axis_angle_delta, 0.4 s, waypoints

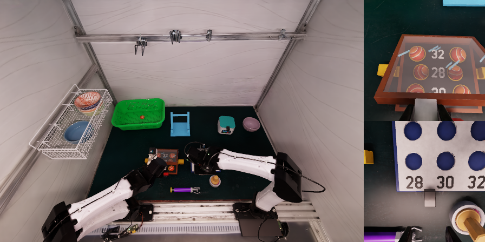R 183 -53 104, 25 1 -97, -1 -100 -1, 37. L 210 197 107, 70 -4 -71, -2 -100 3, 22. Camera -129 57 874, 65 0 -76, -1 -100 -1

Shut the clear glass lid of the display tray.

right position: 0.0 0.0 0.0; gripper: 3.8
left position: -1.5 -1.0 -5.4; rotation: -0.69 -0.73 -0.02 4.6; gripper: 2.0
